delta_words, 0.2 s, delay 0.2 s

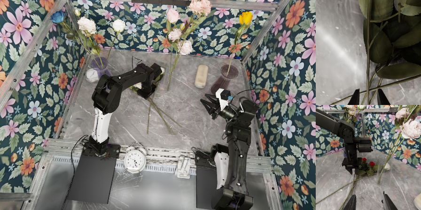R 227 668 383, -73 11 67, 68 0 73, 34. L -57 890 525, -3 100 1, 65 1 76, 24. Camera 946, 1 89 46, 100 -1 0

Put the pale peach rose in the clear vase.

R right 0 tipaway 0 L right 6 down 20 near 9 tipaway 0 close 1
